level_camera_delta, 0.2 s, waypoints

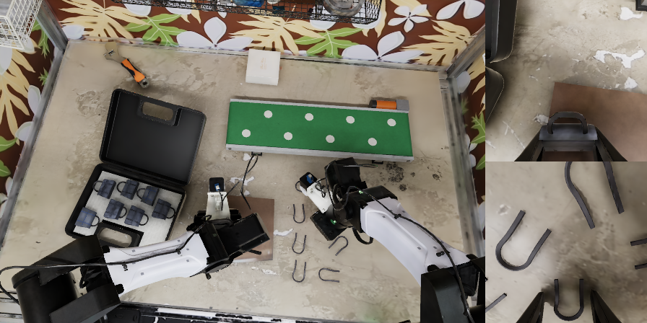R 213 860 191, -8 99 10, 79 0 61, 46. L -47 843 202, -7 79 60, 100 4 6, 44. Camera 875, 1 93 37, 100 -1 0

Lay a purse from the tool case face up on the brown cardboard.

R500500500500500501499 L526473514527519493489
